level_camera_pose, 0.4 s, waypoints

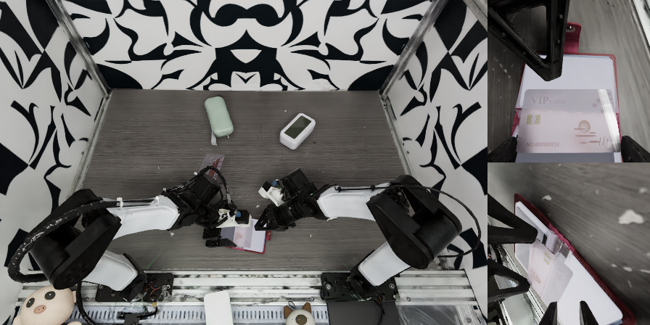R 58 812 259, -72 67 -17, 64 74 21, 18. L -21 811 248, 66 75 -8, -12 0 -99, 84. Camera 839, 1 86 51, 100 -1 0
R514703315428567483564574521018 L495703312566575492488500401084

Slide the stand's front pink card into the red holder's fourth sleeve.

R519709314436575484573566517018 L495703312564575485481497402080
